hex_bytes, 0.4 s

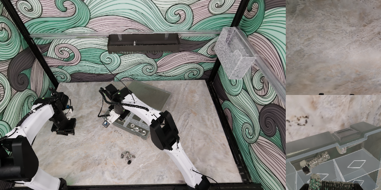R -153 794 523, -21 95 23, -77 -31 56, 51. L -385 764 395, 0 100 -2, 100 0 6, 31. Camera 881, -1 76 65, 100 2 0

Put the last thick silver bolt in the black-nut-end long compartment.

8157968F5873818809E4F800800800800800800AD1
